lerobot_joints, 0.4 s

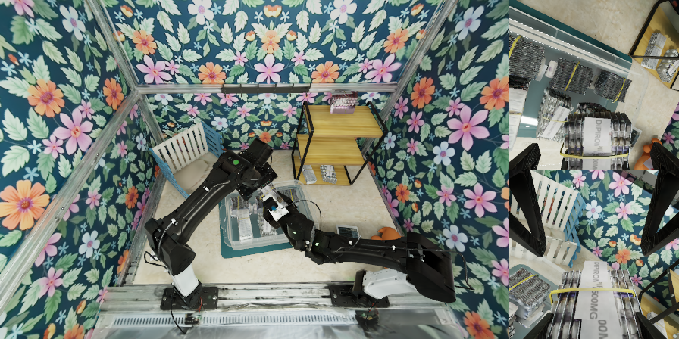R joints 63 79 39 30 39 -20, 276 5 229, 90 40 -14, 42 -79 44, 64. L joints -41 98 110 -73 -2 -71, 312 47 270, 38 -28 -88, 43 -79 44, 91. Camera -120 73 885, 63 -1 -77, -1 -100 0
{"right_j1.pos": 63.3, "right_j2.pos": 79.0, "right_j3.pos": 39.3, "right_j4.pos": 30.1, "right_j5.pos": 38.8, "right_j6.pos": -19.8, "right_grip.pos": 70, "left_j1.pos": -41.3, "left_j2.pos": 98.0, "left_j3.pos": 109.5, "left_j4.pos": -72.6, "left_j5.pos": -2.3, "left_j6.pos": -71.3, "left_grip.pos": 100}

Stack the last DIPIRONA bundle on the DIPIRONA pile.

{"right_j1.pos": 63.2, "right_j2.pos": 78.7, "right_j3.pos": 38.9, "right_j4.pos": 30.1, "right_j5.pos": 38.3, "right_j6.pos": -19.8, "right_grip.pos": 55, "left_j1.pos": -41.3, "left_j2.pos": 98.0, "left_j3.pos": 109.8, "left_j4.pos": -72.6, "left_j5.pos": -2.3, "left_j6.pos": -71.3, "left_grip.pos": 100}
